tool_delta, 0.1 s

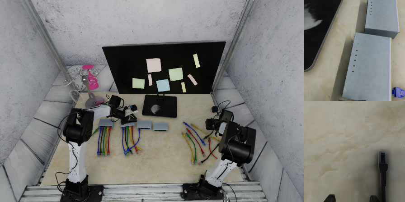R 385 831 547, -1 74 67, 100 3 -1, 34. L -120 823 570, 78 62 9, 13 -3 -99, 12. Camera 877, 0 74 67, 100 1 0

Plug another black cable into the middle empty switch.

R520520496494510501501 L500500500500500500499
